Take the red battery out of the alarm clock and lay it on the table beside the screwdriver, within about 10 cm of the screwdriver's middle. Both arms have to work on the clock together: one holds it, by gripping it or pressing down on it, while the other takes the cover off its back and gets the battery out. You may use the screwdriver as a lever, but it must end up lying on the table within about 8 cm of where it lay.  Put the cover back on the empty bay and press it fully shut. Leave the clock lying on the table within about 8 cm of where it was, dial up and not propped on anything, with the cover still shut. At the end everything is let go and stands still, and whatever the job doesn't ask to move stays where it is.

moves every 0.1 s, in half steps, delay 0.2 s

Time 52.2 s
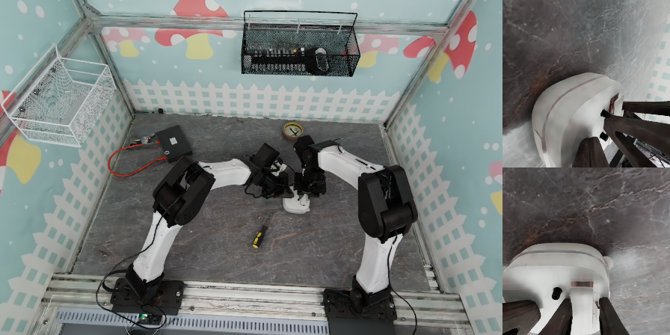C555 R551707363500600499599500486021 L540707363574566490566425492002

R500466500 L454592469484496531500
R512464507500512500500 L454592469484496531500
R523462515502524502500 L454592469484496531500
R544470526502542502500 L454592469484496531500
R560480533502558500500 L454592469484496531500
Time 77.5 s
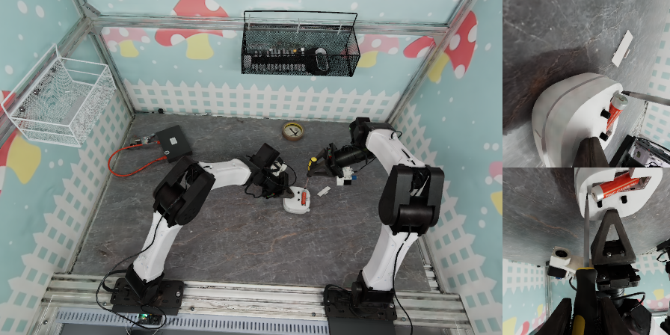C555 R551681374423564503484487402024 L540707363575566490565425492002

R498496500 L452592469484494533500
R498496500 L452592469484494533500
R498496500 L454592469484494533500
R498496500 L452592469484494531500
R498496500 L454592469484494531500
R498496502 L454592469484494533500
L452592469484494533500
L452592471484494533500
L454592469484494533500
L452592469484494533500
L452592469484494533500
R496486504500498496490 L454592469484494533500
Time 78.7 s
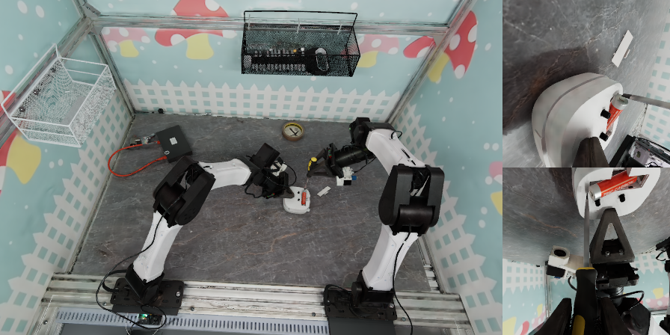C555 R551680373423564503485486402024 L540707363575566490565425492002

R494474508498496494490 L454592469484494533500
R489474491497486480490 L454592469484494531500
R484490467492476468490 L452592469484494533500
R476514425489462451490 L454592469484494533500
R477526403491454438490 L454592469484494533500
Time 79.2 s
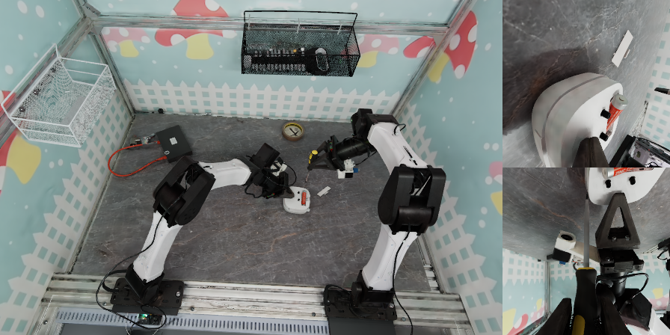C555 R550674376425566504487491401024 L540707363575566490565425492002

R482536385496448430490 L454592469484494533500
R491530378506446426490 L452592469484494531500
R501532372516444425490 L452592469484494531500
R507540375522444427490 L454592469484494533500
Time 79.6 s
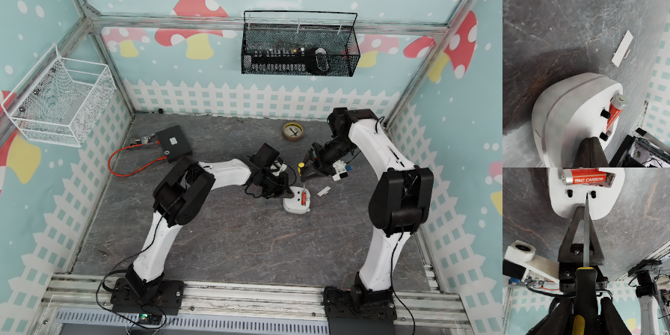C555 R541677360448584484513489401024 L540707363575566490565425492002

R508554385530446428490 L454592469484494533500
R503564404538446430490 L452592469484494531500
R494568426546448435490 L452592469484494533500
R485568447553450439490 L452592469484494533500
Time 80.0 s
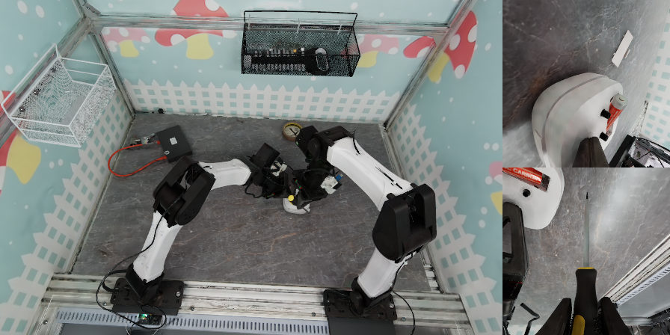C555 R536683336483596480542488410024 L540707363575566490565425492002

R472568472561452444490 L454592469484494533500
R461564490565454450490 L454592469484494531500
R447560515572454456490 L452592469484494533500
R436562534572456458490 L454592469484494533500
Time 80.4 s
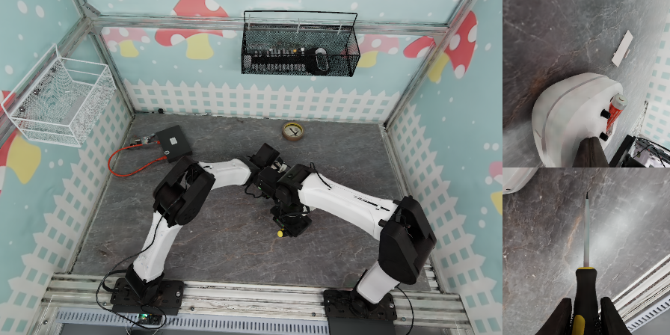C555 R530692324510599496566490425023 L540707363575566490565425492002

R431564550572456462490 L454592469484494531500
R427556560572458470490 L452592469484494533500
R442542569563468482490 L454592469484494533500
R456534571554476491490 L454592469484494531500
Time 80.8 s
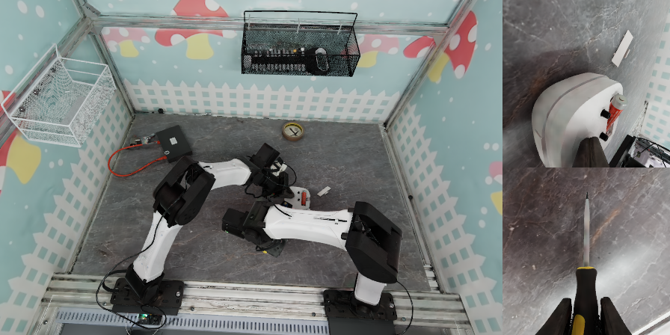C555 R518706322527592529584492447023 L540707363575566490565425492002

R480530563540486494490 L452592469484494531500
R495534552530492494490 L452592469484494533500
R508536538522494493490 L454592469484494533500
R514534531518498493490 L452592471484494533500
